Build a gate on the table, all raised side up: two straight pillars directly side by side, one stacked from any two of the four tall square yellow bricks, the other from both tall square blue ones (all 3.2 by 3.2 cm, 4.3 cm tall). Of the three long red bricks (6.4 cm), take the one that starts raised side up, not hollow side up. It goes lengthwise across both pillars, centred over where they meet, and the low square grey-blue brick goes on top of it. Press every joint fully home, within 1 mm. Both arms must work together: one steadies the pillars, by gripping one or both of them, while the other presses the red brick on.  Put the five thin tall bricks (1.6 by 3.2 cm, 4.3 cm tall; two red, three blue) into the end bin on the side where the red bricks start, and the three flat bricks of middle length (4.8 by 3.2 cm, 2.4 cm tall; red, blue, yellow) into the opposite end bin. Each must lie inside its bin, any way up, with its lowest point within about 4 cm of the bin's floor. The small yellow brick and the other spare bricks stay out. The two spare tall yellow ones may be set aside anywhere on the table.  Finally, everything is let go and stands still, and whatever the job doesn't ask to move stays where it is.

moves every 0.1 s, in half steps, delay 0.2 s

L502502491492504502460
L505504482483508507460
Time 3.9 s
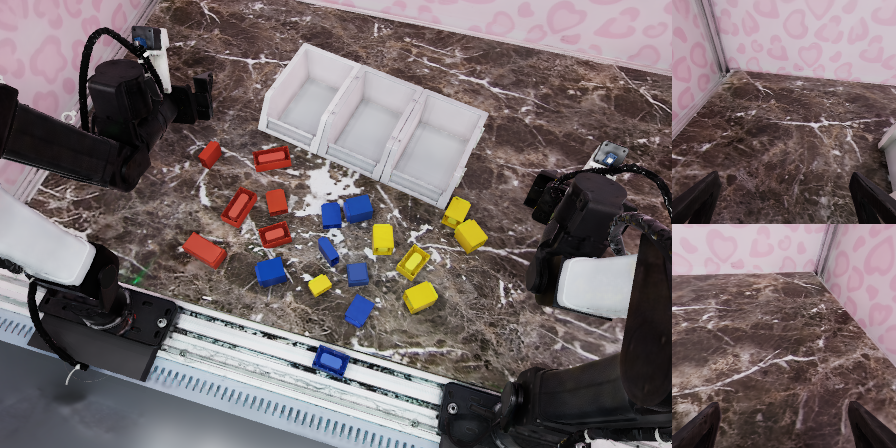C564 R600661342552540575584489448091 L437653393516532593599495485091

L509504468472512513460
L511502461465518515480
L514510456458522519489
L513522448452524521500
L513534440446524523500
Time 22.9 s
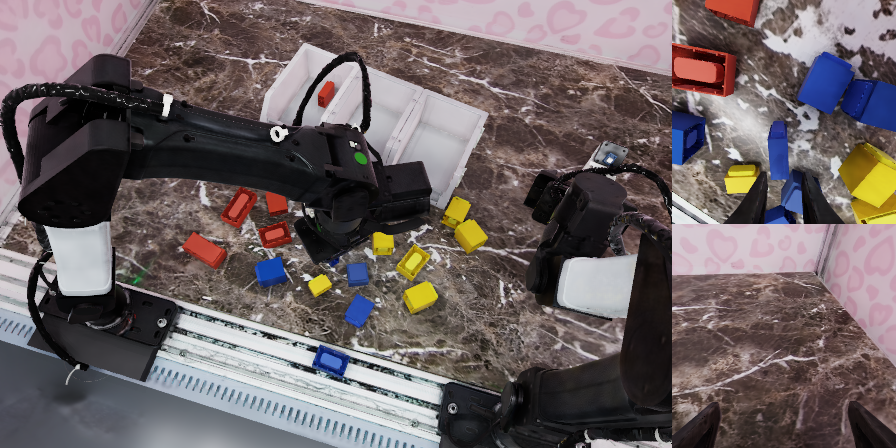C564 R600661342552540575584489448091 L499669321494599515586498550024

L486496496
L489496497
L493496498
L498496499
L500496500
L500496500
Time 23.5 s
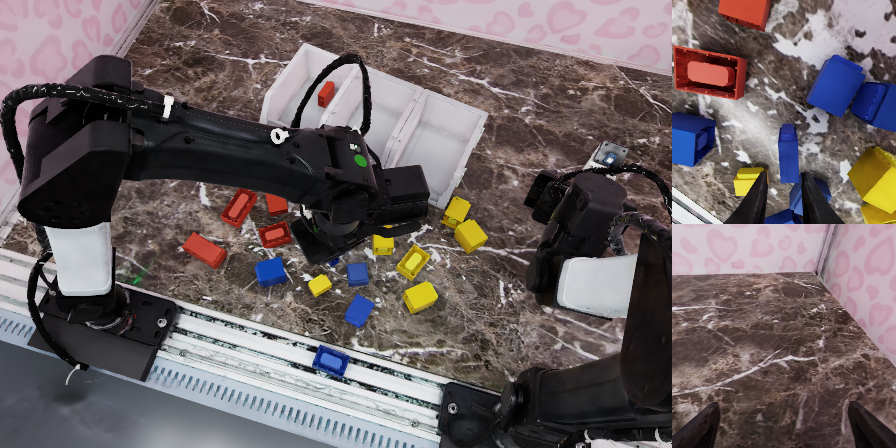C564 R600661342552540575584489448091 L498669320491599515587500550024

L502496499
L502496499
L502496501
L502496501
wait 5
L504508501501494498514
L508514500501490498514
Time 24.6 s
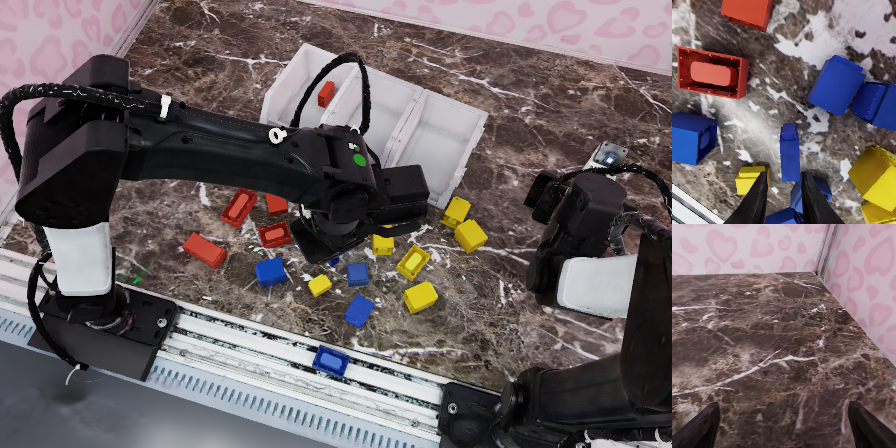C564 R600661342552540575584489448091 L497668320491599515587500550024

L507528502501490498508
L505538503501492498500
L503544503500494500500
L504536505
L506534506
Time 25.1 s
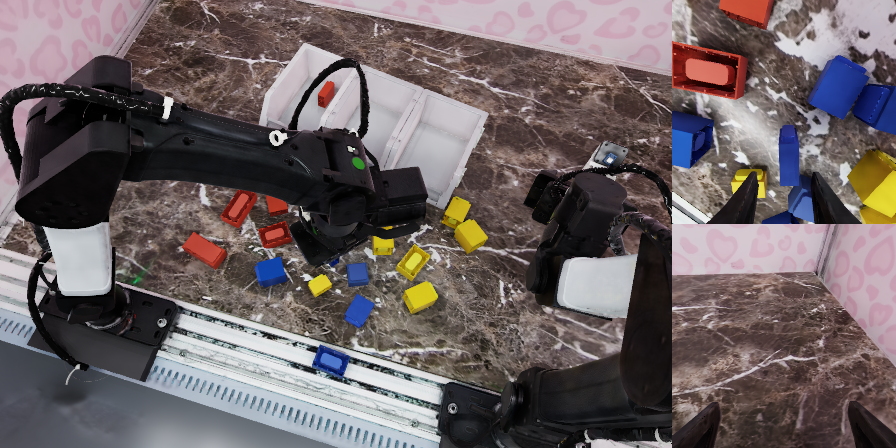C564 R600661342552540575584489448091 L497670320492599515585499552037

L504538505
L500544506
L500544506
L498544507
L500540506
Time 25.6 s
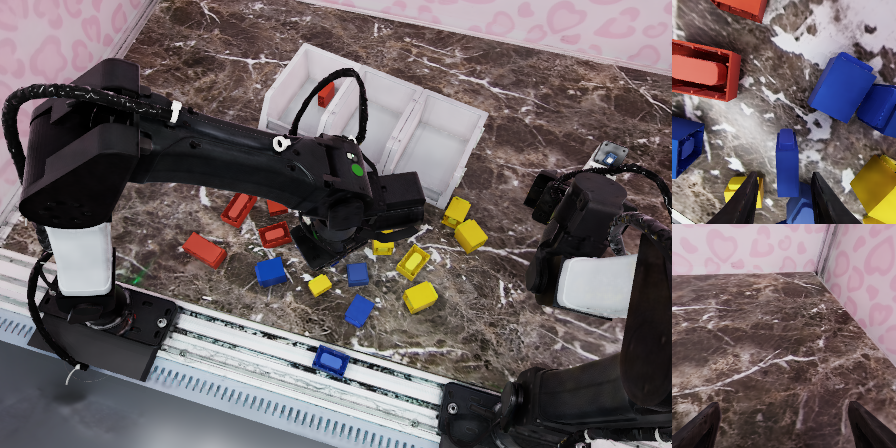C564 R600661342552540575584489448091 L498673320493599515585498552037

L499534504
L501528504
L499524504
L499524504
L497524505
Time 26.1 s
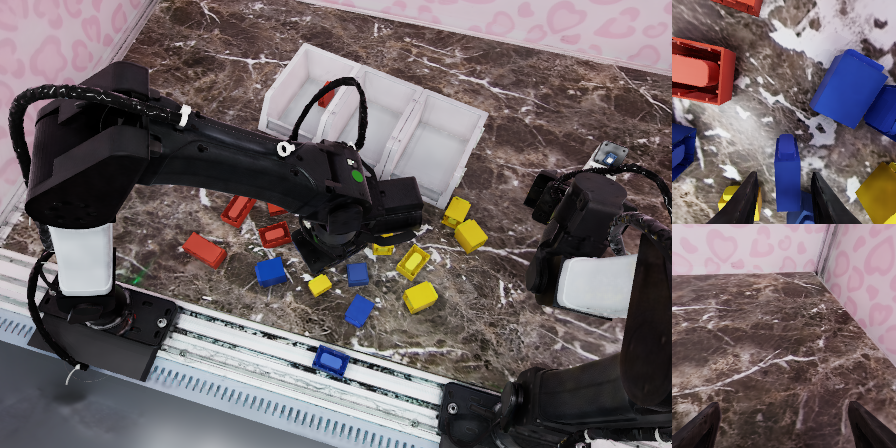C564 R600661342552540575584489448091 L498675320494599515585498552037

L497520505
L499512504
L499504504
hold
hold
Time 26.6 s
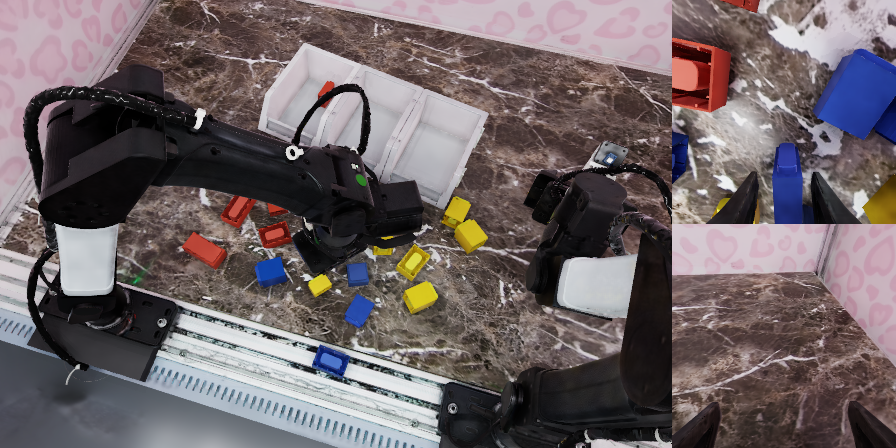C564 R600661342552540575584489448091 L498678321492599515585499553037

hold
hold
L499500498500500500462
L499500498500500500462
L499500498500500500485
L499500498500500500485
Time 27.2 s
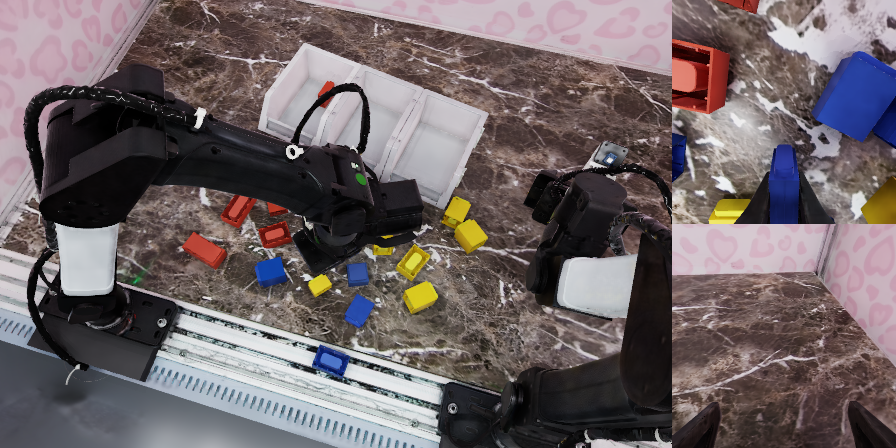C564 R600661342552540575584489448091 L498678321492599515585499553015

L499500498500500500486
L499486498
L501472496
L500446506500498500490
L500420515500496500490
L500400548501490496490
L492390576501484496490
L480400587499482496490
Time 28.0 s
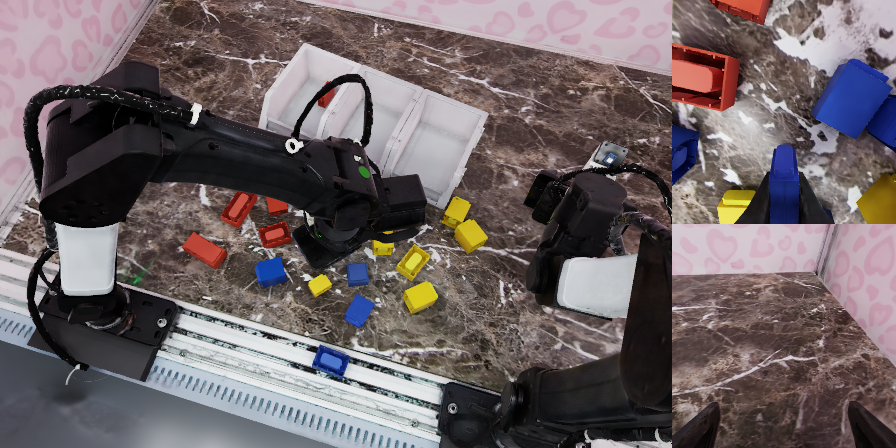C564 R600661342552540575584489448091 L498674322490598514584501555015

L477416582499486498490
L476428572498490501490
L481436568498492499490
L485440576498492499490
L483452576498492501490
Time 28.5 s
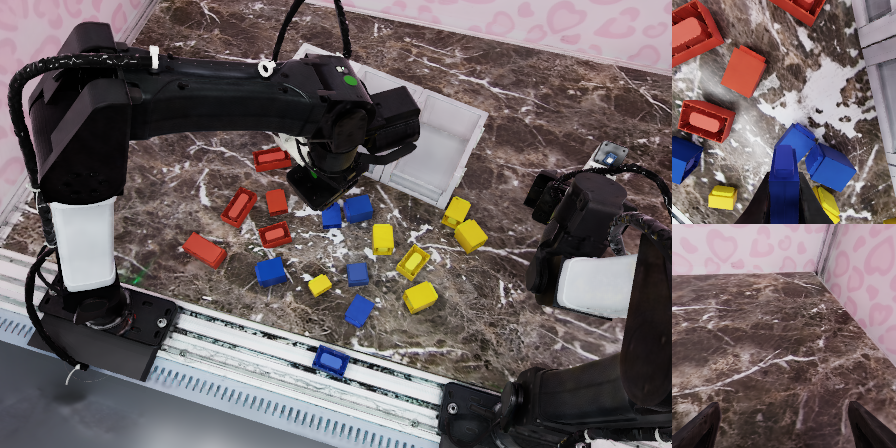C564 R600661342552540575584488448091 L496661340490599513574498567015

L481466577496490501490
L481476575495490504490
L483478576494490502490
L486482579496490501490
L486488577496490499490
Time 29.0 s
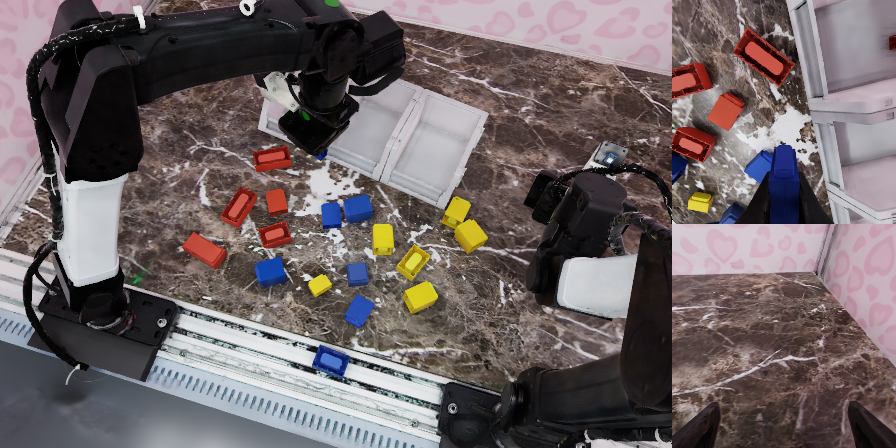C564 R600661342552540575584488448091 L492653357490599513565497576015

L486492577496490499490
L486498577494490500490
L488504577495490497490
L487508575495490497490
L487520569493490498490
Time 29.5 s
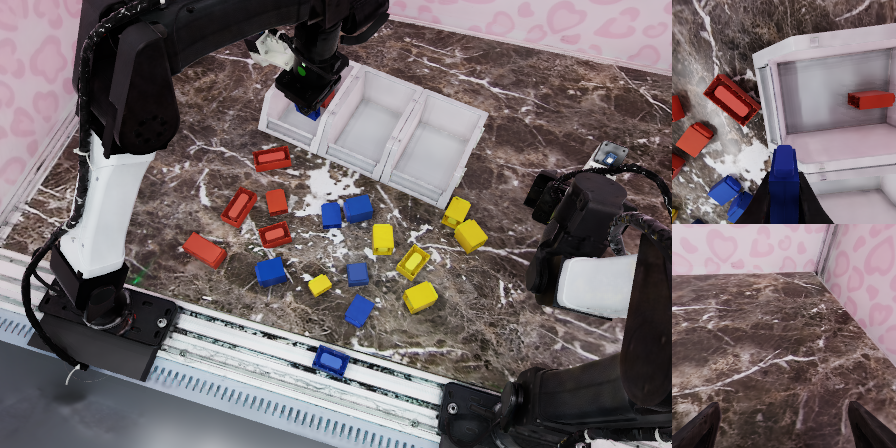C564 R600661342552540575584488448091 L490653376488599511555497583015

L491528567495490497490
L494528550495494497490
L496536528
L501542516497500497490
L505528509
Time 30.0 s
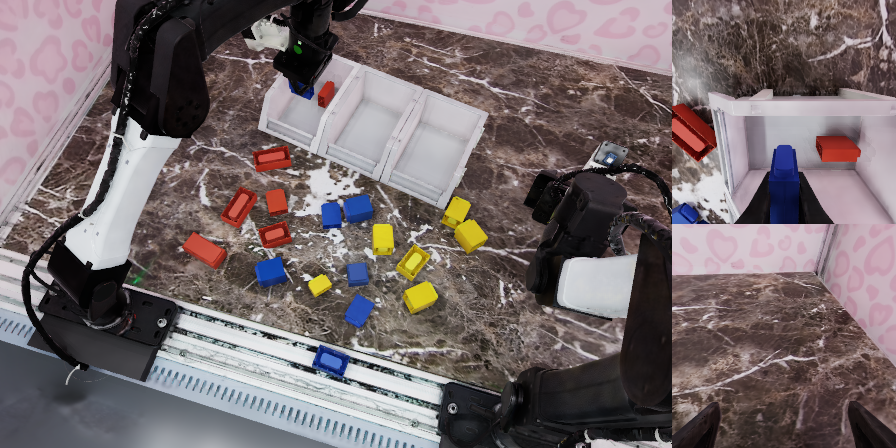C564 R600661342552540575584488448091 L486660391487599508546499589015

L509536508
L509538510501504496490
L509540508501504496490
L509526510500504494490
L509522510500504494490
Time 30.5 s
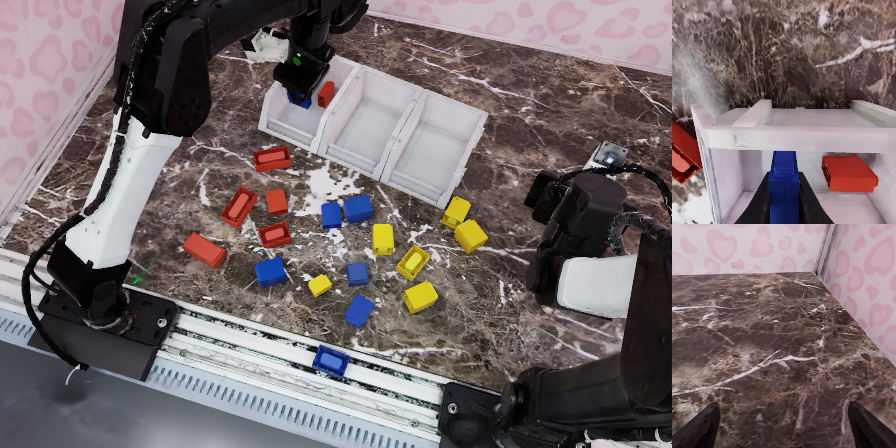C564 R600661342552540575584488448091 L485668392486599507545500589015

L507520508500504494490
L506524505
L505522503
L508518506501504496490
L508518506501504496490
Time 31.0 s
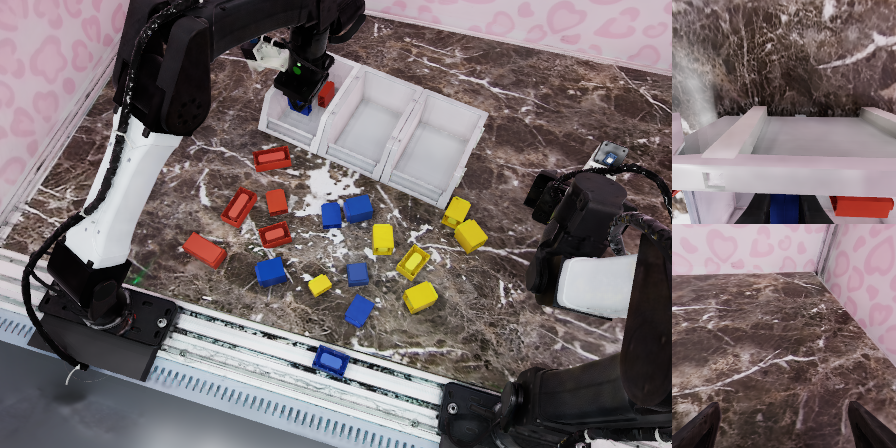C564 R600661342552540575584488448091 L485673392486599507545500589015

L508518506
L507514504
L506508505
L505504503
L504504501
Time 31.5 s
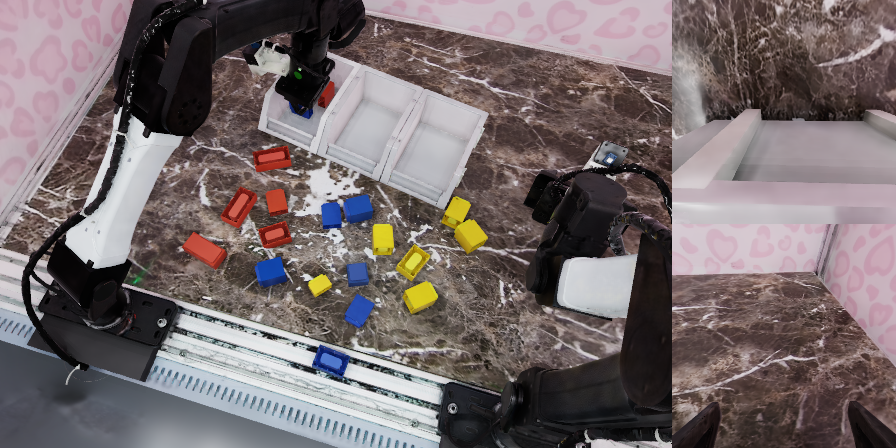C564 R600661342552540575584488448091 L485675393487599507545499589015

L504504501
L504504501
L502504501
hold
hold
hold
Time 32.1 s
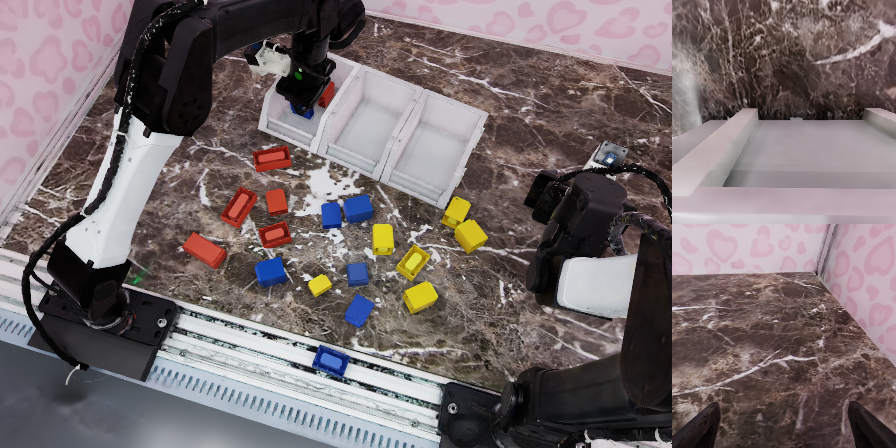C564 R600661342552540575584488448091 L486676393488599507546499589015

hold
hold
L500500500500500500514
L502498499500500500509
L500500500500500500507
hold
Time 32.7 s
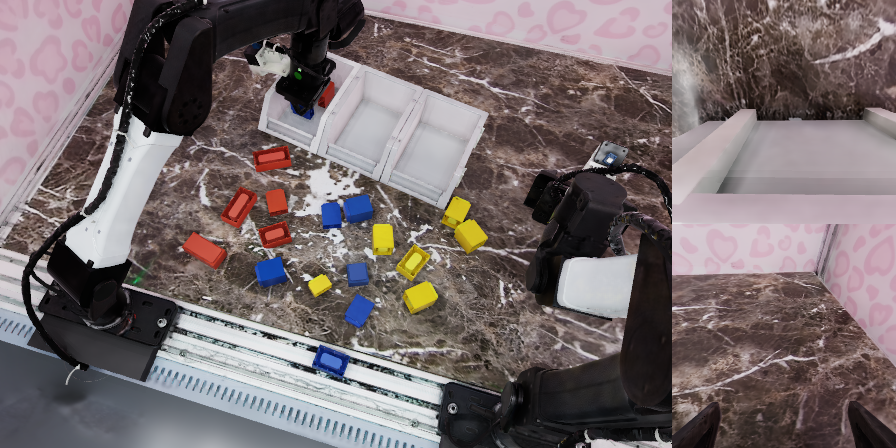C564 R600661342552540575584488448091 L486676393489599507547499588021

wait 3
L500482500
L500468500
L500442500504500499500
L500422500
L498408494503500497500
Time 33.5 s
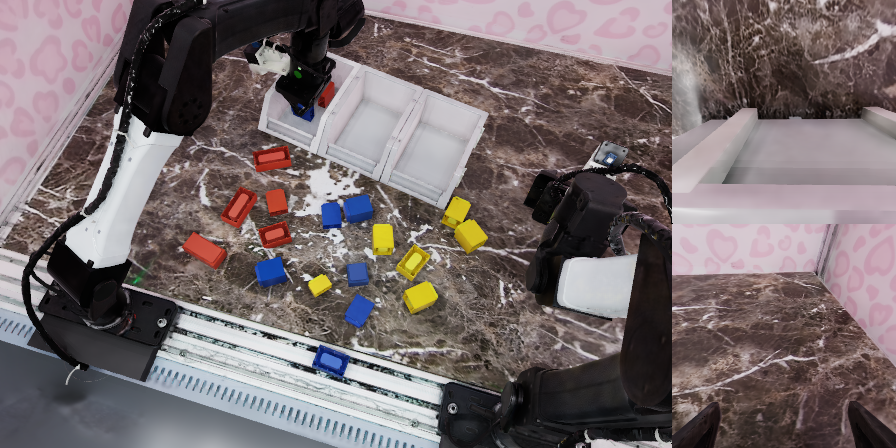C564 R600661342552540575584488448091 L486675393489599507547499588024

L498394492505502496500
L501386470504510499500
L504376453504520499500
L509372426506534498500
L517372403506546498500
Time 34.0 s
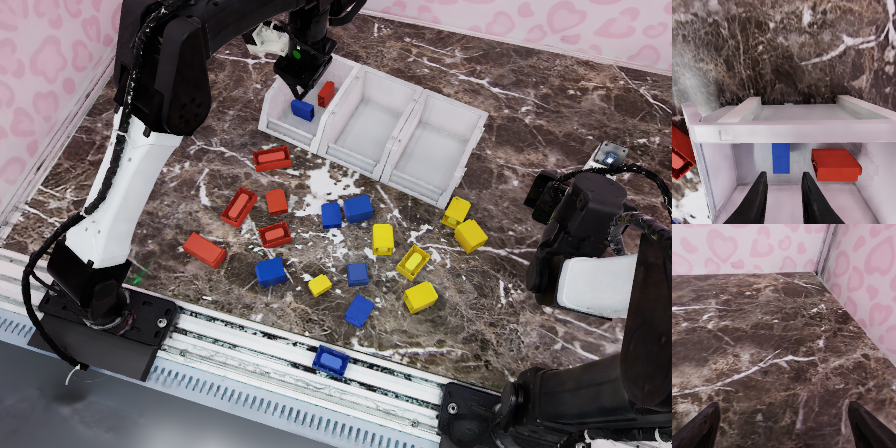C564 R600661342552540575584488448091 L486664393489599508548499588024

L513396392506552500500
L505426394504552501500
L497454420505540503500
L494474433508538500500
L494484433510540497500
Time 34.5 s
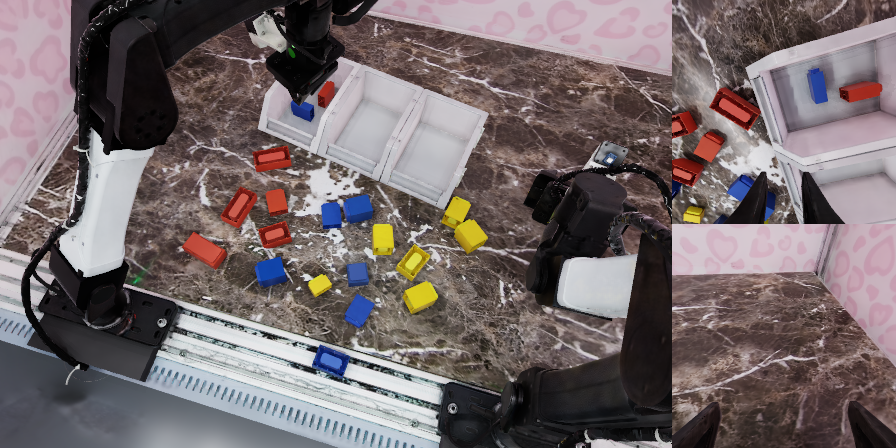C564 R600661342552540575584488448091 L488648374491599509569500572024

L493484435511538497500
L497488440515538493500
L494498445514538492500
L487510443513538494500
L486520448512536492500
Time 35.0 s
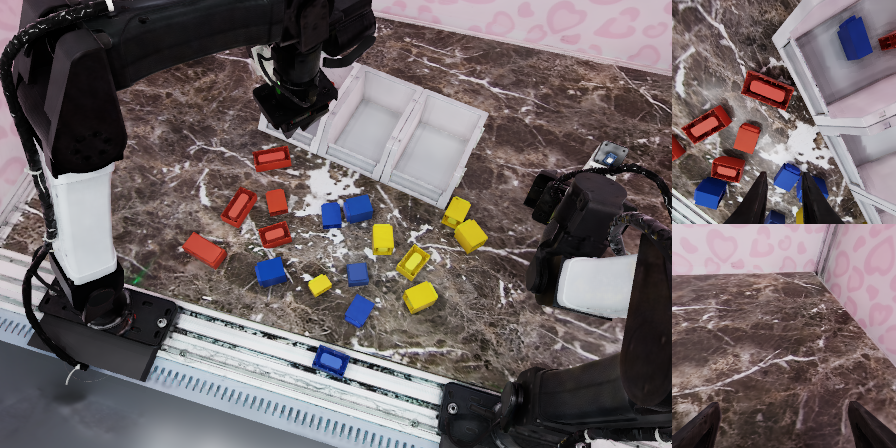C564 R600661342552540575584488448091 L484651357490599509585503552024

L490526453514534492500
L490528459514532492500
L500518473514526492500
L505516488515520489500
L508514498514514490500
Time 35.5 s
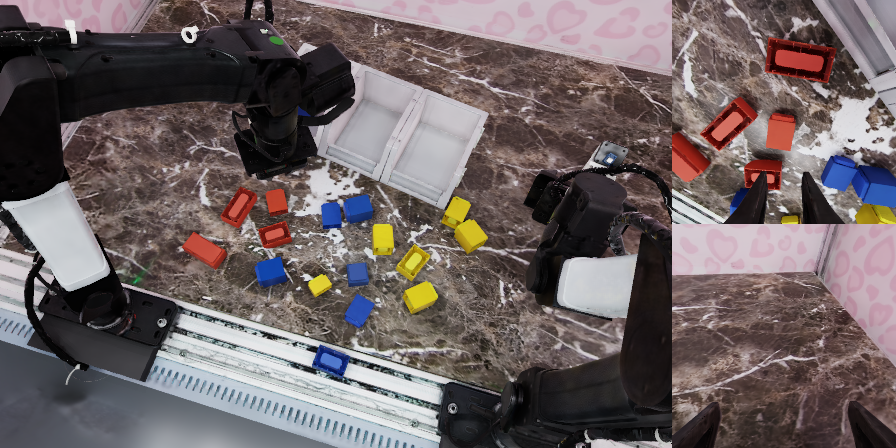C564 R600661342552540575584488448091 L478660346491599510593505536024

L506514500514512492500
L509508502512510492500
L509502502512510492500
L507498502512508492500
L507496502512508492500
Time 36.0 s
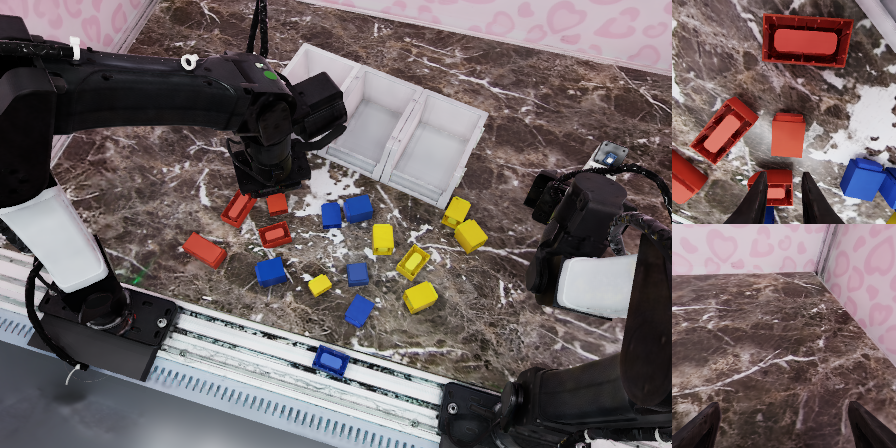C564 R600661342552540575584488448091 L476667343493599512596503529024

L506496500510508493500
L506498500510508493500
L507496502510506493500
L509490502510506493500
L510484505510504493500
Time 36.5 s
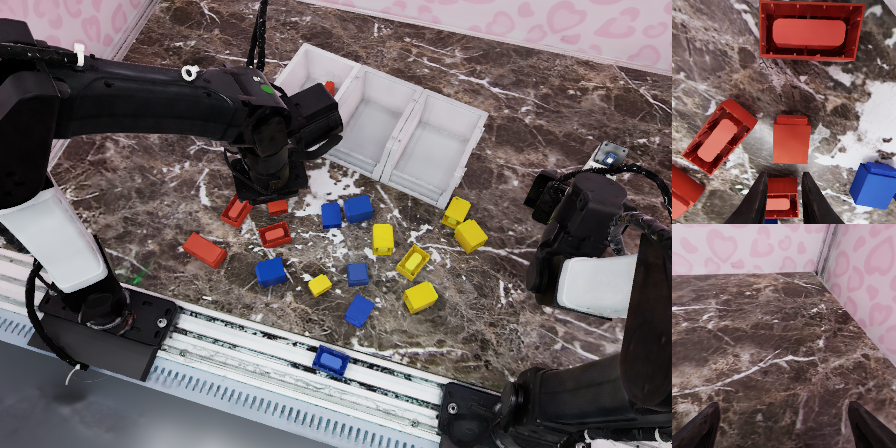C564 R600661342552540575584488448091 L475670342494599512596502526024

L510480505510504493500
L507480504509504495500
L507482504509504495500
L505486503507502496500
L503492503
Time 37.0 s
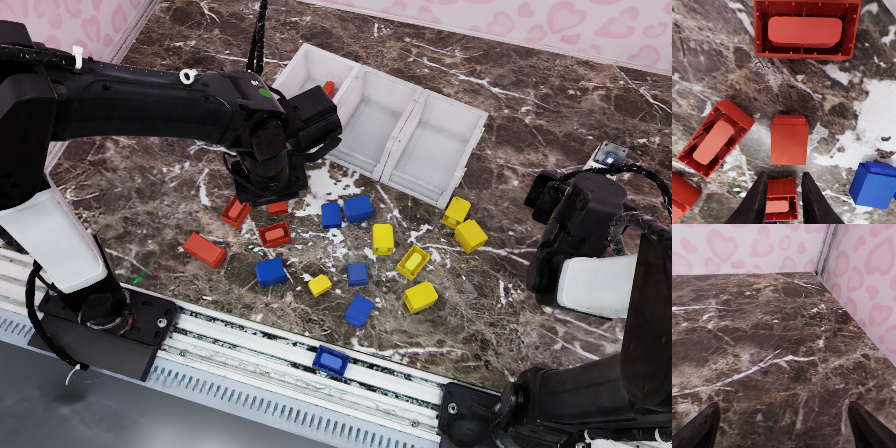C564 R600661342552540575584488448091 L476670342496599514597500525024

hold
hold
hold
hold
L500500500500500500530
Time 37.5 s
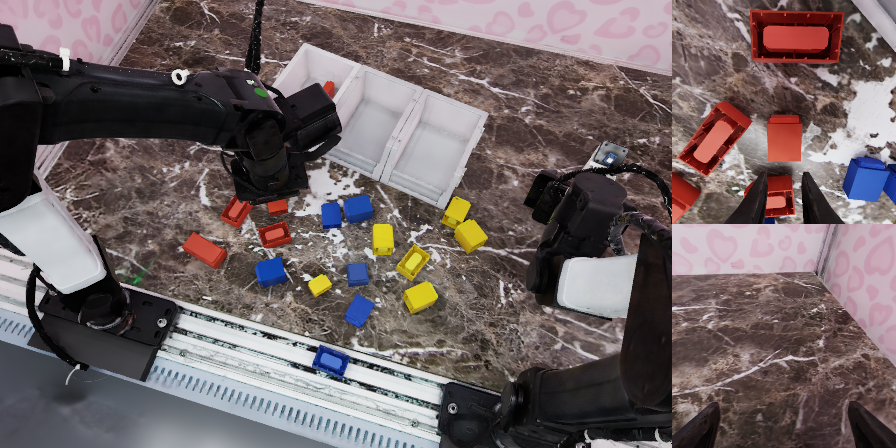C564 R600661342552540575584488448091 L477668342498599517597498524024

L500500500500500500530
L500500500500500500516
hold
hold
hold
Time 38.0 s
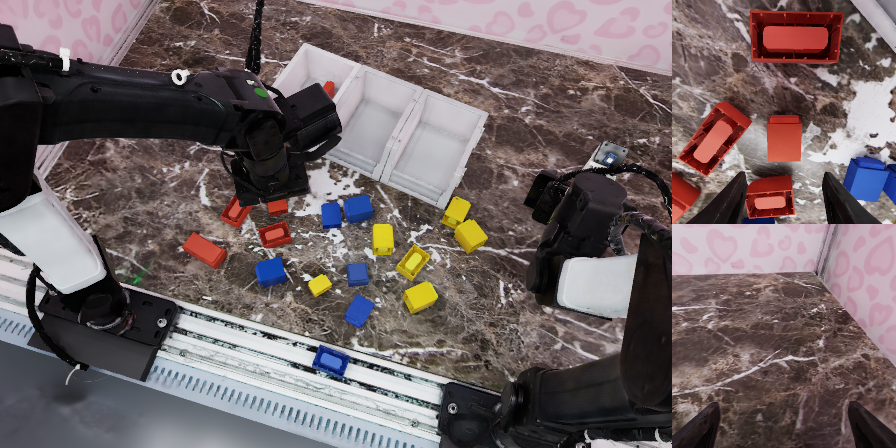C564 R600661342552540575584488448091 L477668342498599517597498524053

L501512496
L502522493
L501534496
L501538504
L502540508
L502532508
L500530508
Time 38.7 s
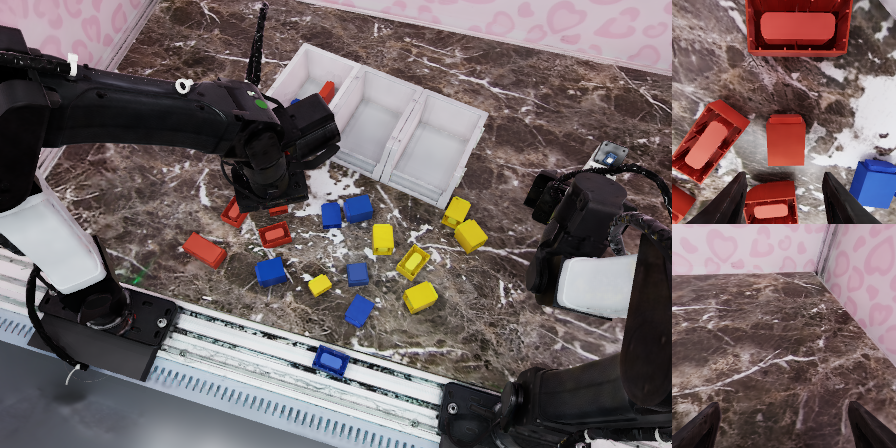C564 R600661342552540575584488448091 L477672341498598517597498523053

L498526509
L496530507
L496530507
L496530507
L496528507
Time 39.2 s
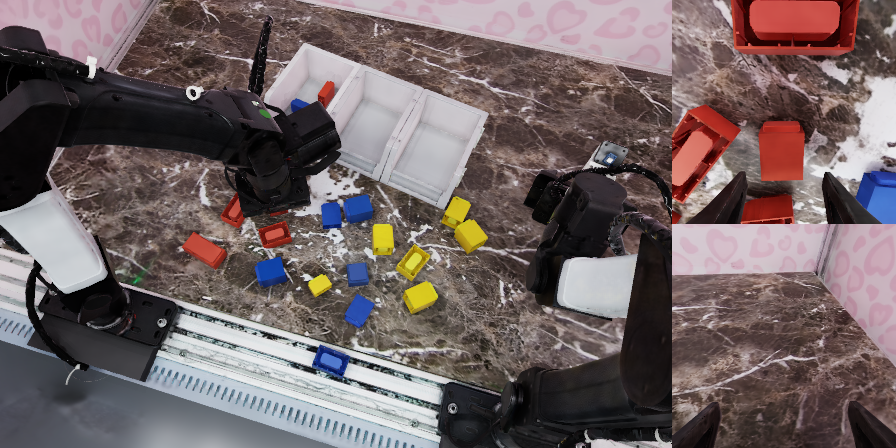C564 R600661342552540575584488448091 L477676342499598518597497523053

L495524506
L495518506
L494514506
L494514506
L491514505497498505500
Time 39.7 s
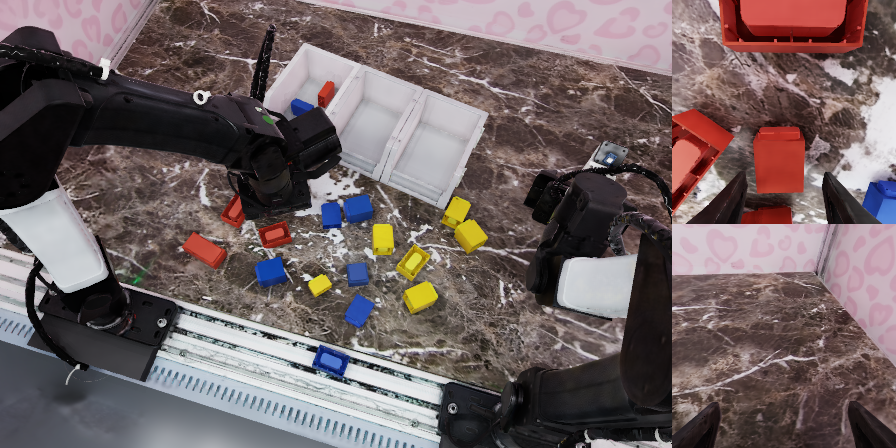C564 R600661342552540575584488448091 L477678342499598518597497523053

L493510504
L496506501
hold
hold
hold
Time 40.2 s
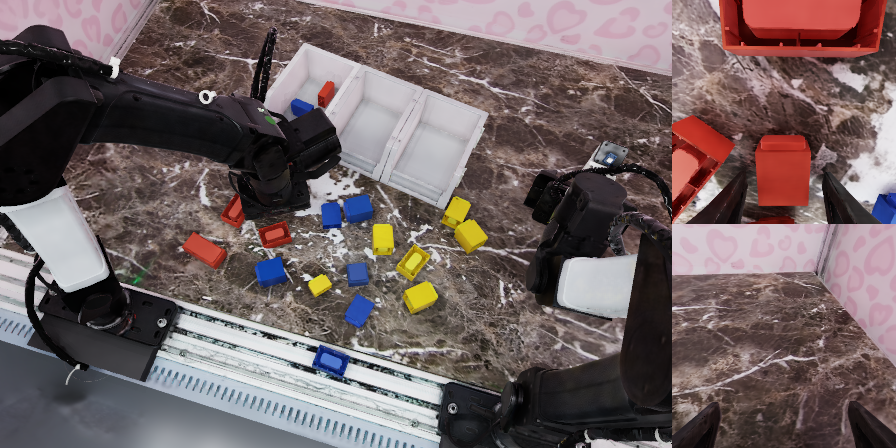C564 R600661342552540575584488448091 L477680342498598517597498524053

L500498500498500501460
L501498502500500500460
L500498500500500500465
L502498499500500500470
L502498499500500500470
L502498499500500500470
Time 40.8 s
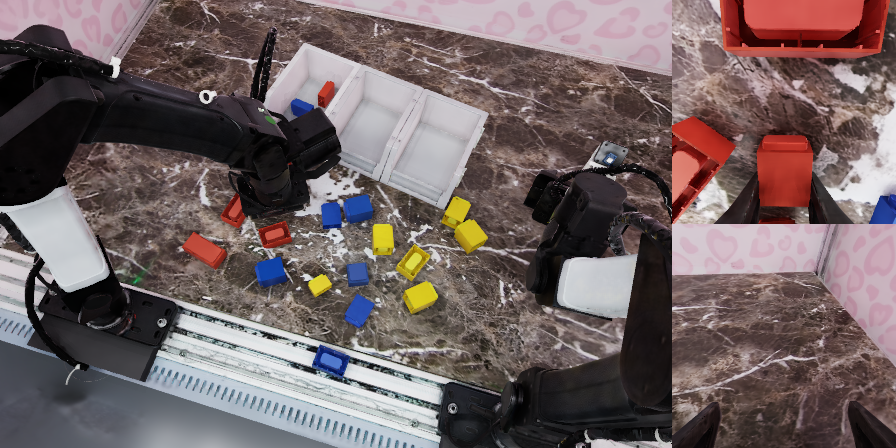C564 R600661342552540575584488448091 L477680342497599517597499524031

L501484498
L501470498
L506448505499496498490
L510432514501492496490
L515426537504482493490
L515430556504470493490
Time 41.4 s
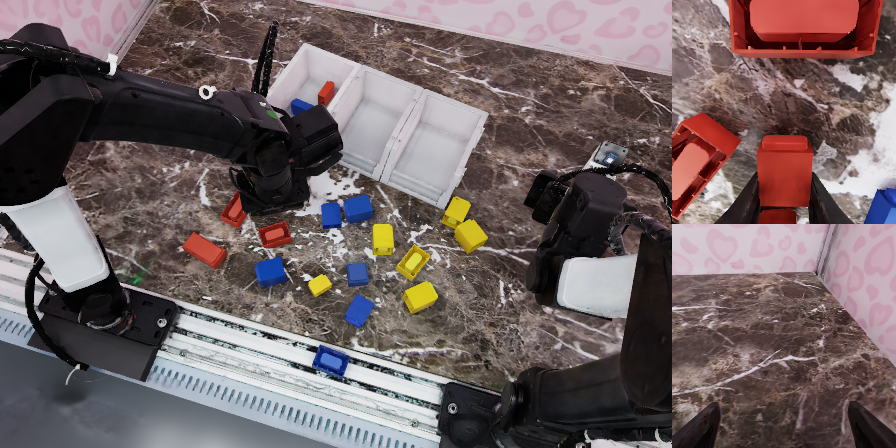C564 R600661342552540575584488448091 L477677343496599516597500524031

L509450550502472493490
L508464554501468496490
L509478556499464498490
L510482555499466496490
L515478564502462493490
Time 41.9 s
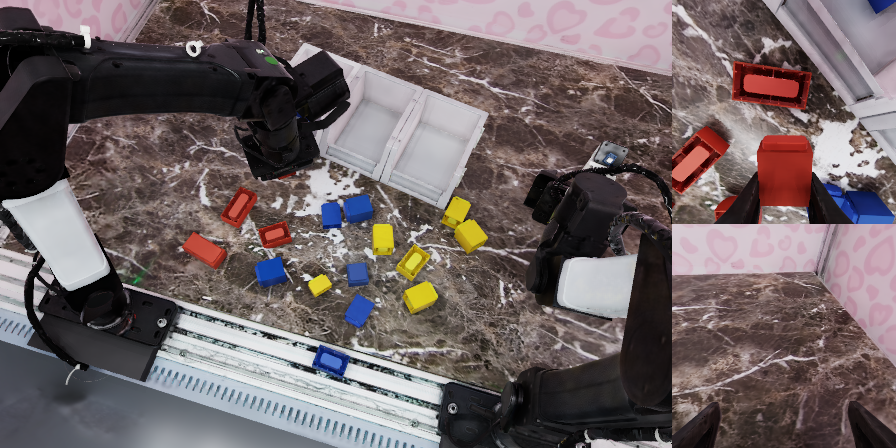C564 R600661342552540575584488448091 L481666354498598519593495537031

L514476567502460493490
L516480560502464493490
L515482564502462493490
L514484567500460494490
L514486560500464494490
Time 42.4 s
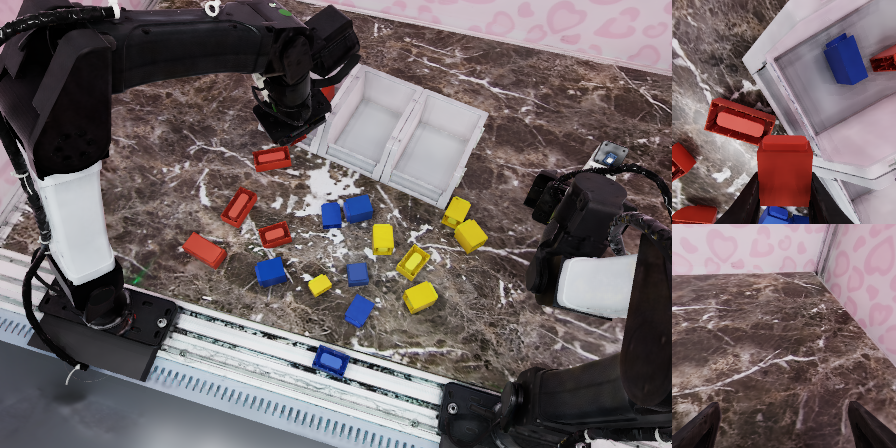C564 R600661342552540575584488448091 L485662368498598520582490556031

L515488564500462494490
L515490562500460494490
L515490556500464494490
L512498559500462494490
L509500558500462494490
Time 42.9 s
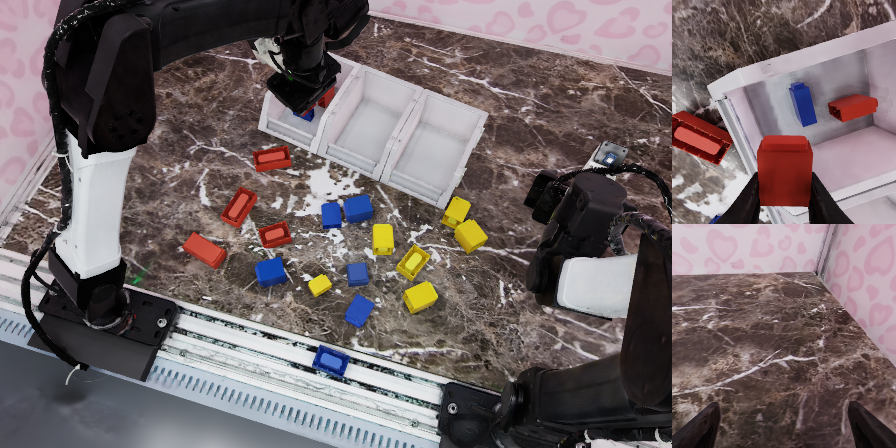C564 R600661342552540575584488448091 L489660383497598521567486573031

L511502551500466494490
L503516539499472496490
L499524523498478499490
L499526519499482498490
L498524515499486498490
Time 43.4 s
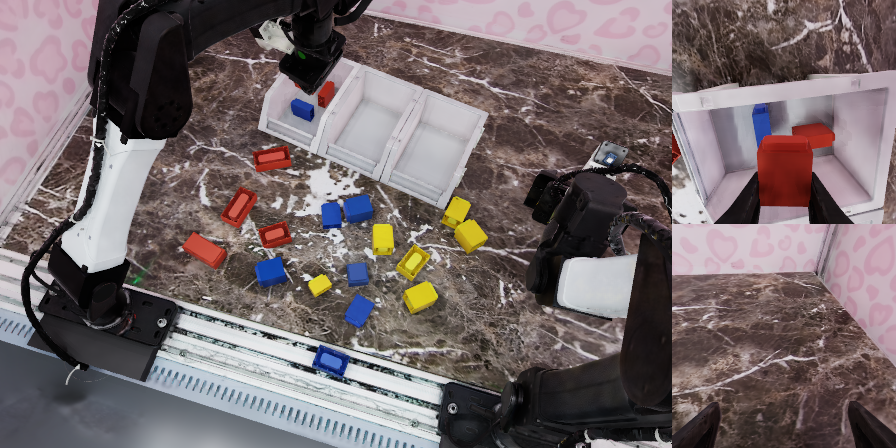C564 R600661342552540575584488448091 L491661394497598521552484584031

L499520511501490498490
L502516512503492495490
L501518510503494495490
L500524506
L497526505
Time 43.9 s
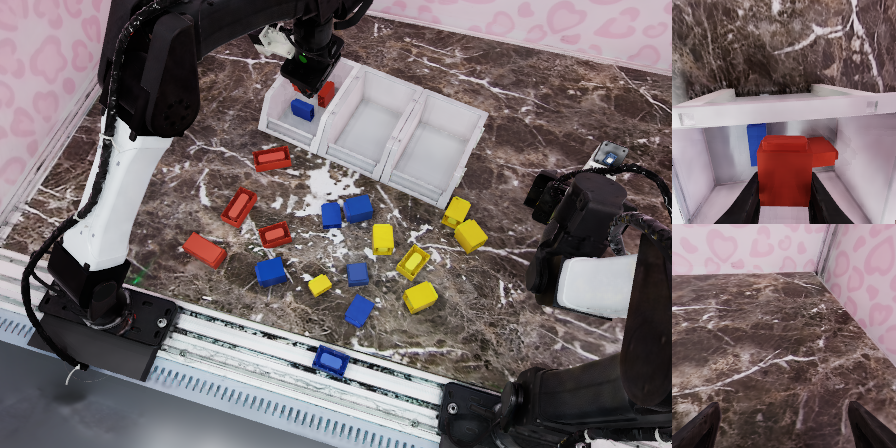C564 R600661342552540575584488448091 L491665396495598520548484586031

L499522504
L501518504
L503510503
L503506503
L502506501
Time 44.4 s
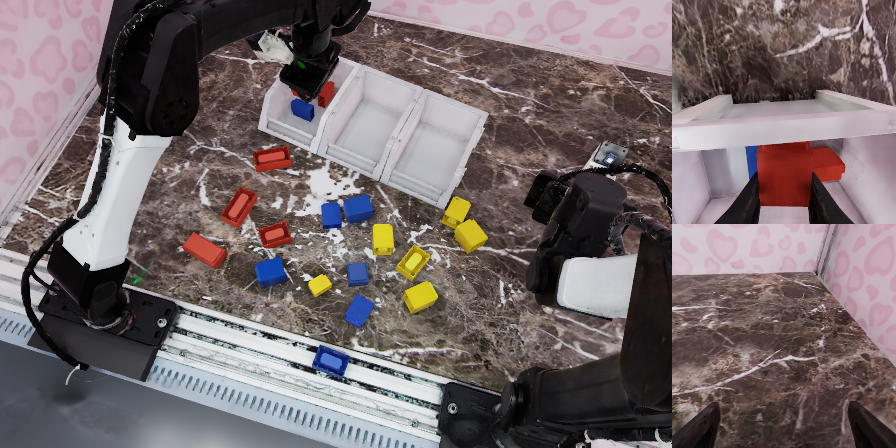C564 R600661342552540575584488448091 L490668396495598520547484587031

L502508499
L502508499
L500506500
hold
hold
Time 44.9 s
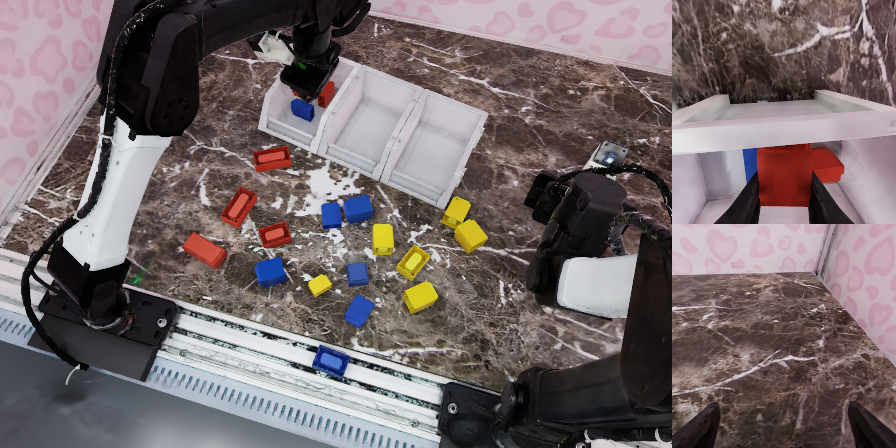C564 R600661342552540575584488448091 L490669396495598521547484587031

hold
hold
hold
hold
L501500498500500500514
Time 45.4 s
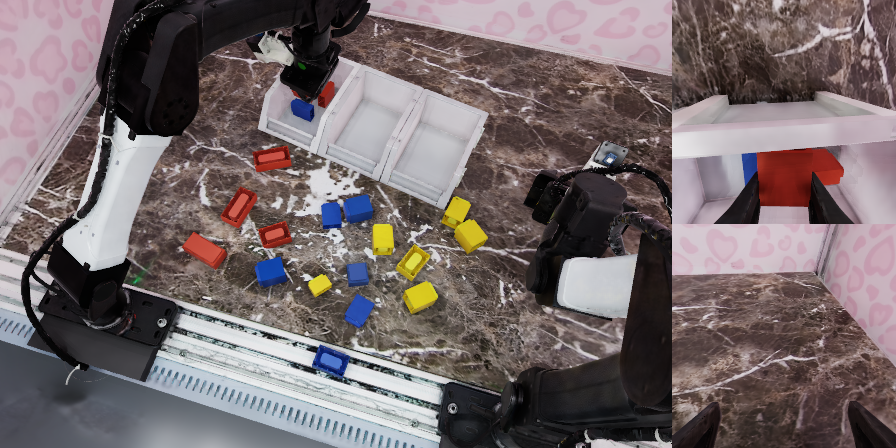C564 R600661342552540575584488448091 L490669397496598521546483587031

L501500498500500500509
L500498500500500500508
L502498499
hold
hold
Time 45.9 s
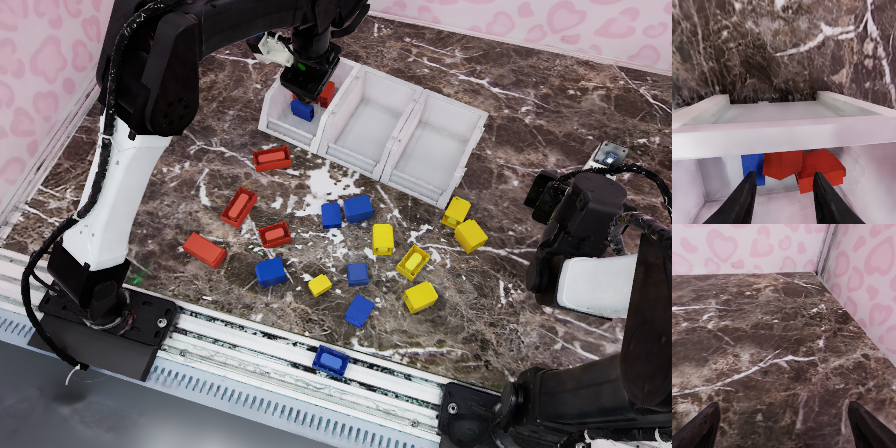C564 R600661342552540575584488448091 L490670396496598520546484587040

hold
L502482499
L502466499
L501442498502502499500
L503424495502504499500
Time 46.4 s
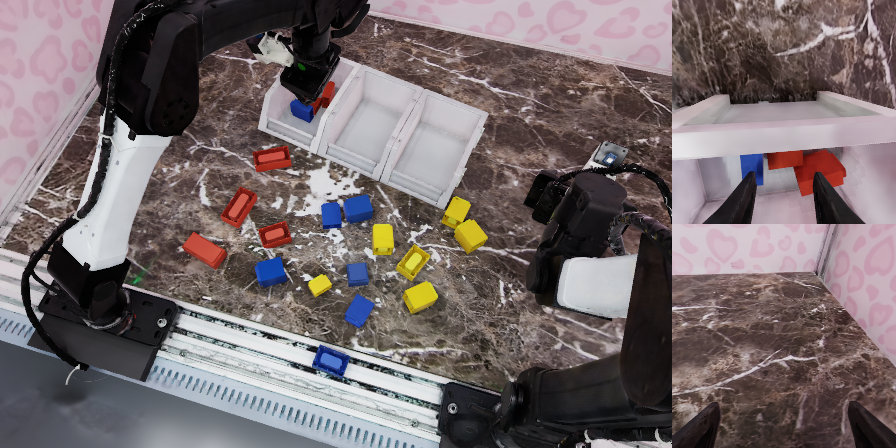C564 R600661342552540575584488448091 L490669396496598520546484587040

L505430467501514502500
L506436444499524504500
L509450418500536506500
L517456403502546506500
L519462419505542503500
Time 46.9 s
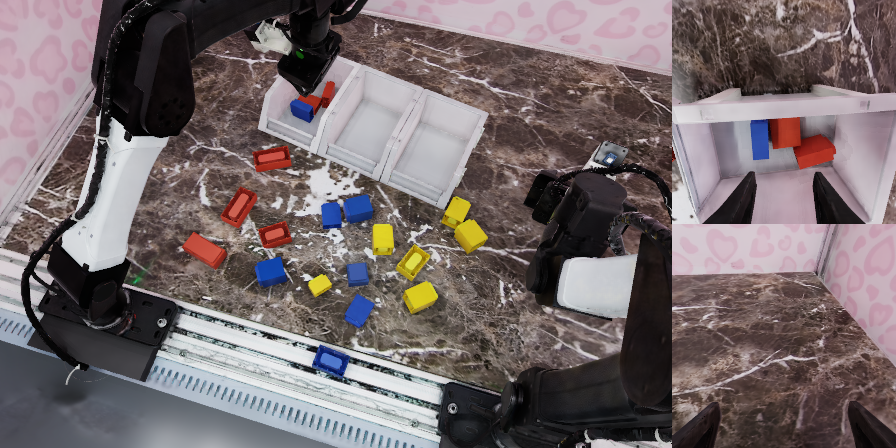C564 R600661342552540575584488448091 L490661391495598519551486585040

L525468430506544500500
L523474432508544500500
L519478440506540500500
L523476430506542500500
L527474429508544498500
